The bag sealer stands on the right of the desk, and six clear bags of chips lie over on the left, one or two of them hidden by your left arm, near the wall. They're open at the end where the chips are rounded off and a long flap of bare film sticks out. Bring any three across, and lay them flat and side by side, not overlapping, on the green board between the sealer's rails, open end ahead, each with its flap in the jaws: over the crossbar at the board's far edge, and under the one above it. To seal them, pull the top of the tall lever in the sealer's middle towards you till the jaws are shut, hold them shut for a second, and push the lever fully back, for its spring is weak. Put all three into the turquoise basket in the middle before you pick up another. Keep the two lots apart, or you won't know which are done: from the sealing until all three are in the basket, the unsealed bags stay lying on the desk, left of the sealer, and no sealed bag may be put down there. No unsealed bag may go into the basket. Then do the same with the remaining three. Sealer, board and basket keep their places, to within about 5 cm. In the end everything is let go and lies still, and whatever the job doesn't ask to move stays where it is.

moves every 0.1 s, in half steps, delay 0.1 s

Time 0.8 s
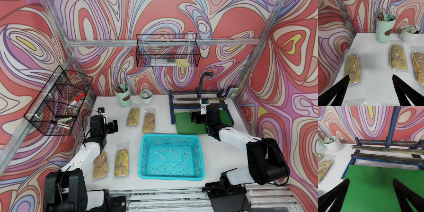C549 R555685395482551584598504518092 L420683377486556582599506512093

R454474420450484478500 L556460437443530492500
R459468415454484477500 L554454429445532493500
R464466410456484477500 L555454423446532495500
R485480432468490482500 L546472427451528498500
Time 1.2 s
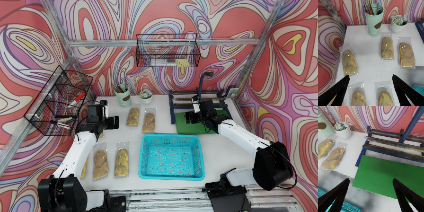C549 R544679386478569569595501530092 L427672373498572569600503499093

R504494454477498489500 L535492435457524499500
R516508472486504491500 L523506444465518499500
R515500483493504495500 L517504455471514500500
R509490494 L518494468480512500500
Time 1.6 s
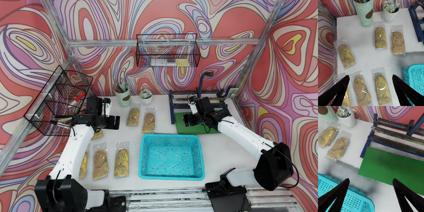C549 R542678379479578559594500534092 L431668366505583556599502489093

R508486498 L517486476485512499500
R504484501 L516484478487512499500
R502482502 L514484481489510498500
R501484504 L513488483490508500500
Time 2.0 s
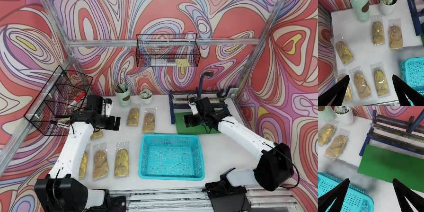C549 R543678378480579559594499533092 L433667363507587550599501485093

R498492502 L512492487494508499500
L508494490496506499500
L507496494496506499500
L505494497
